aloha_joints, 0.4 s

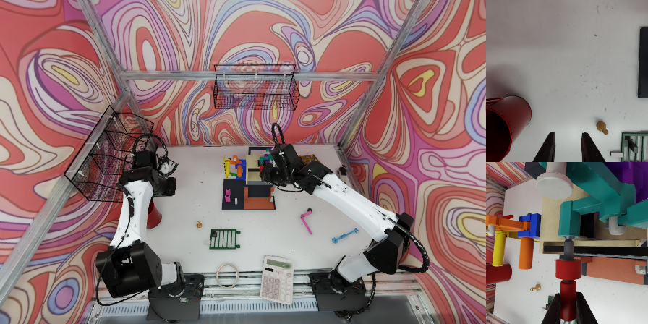R joints 41 90 88 -44 2 47, 330 -29 265, 54 43 -72, 3 -87 -49, 12. L joints 12 79 74 -62 7 11, 309 347 201, 41 -5 -91, 0 -100 5, 22. Camera -123 65 890, 64 -2 -77, -2 -100 1
[0.218, 1.373, 1.288, -1.074, 0.122, 0.189, 0.25, 0.720, 1.564, 1.527, -0.760, 0.035, 0.812, 0.13]

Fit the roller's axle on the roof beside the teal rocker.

[0.218, 1.373, 1.288, -1.074, 0.122, 0.189, 0.25, 0.721, 1.560, 1.507, -0.753, 0.036, 0.809, 0.00]
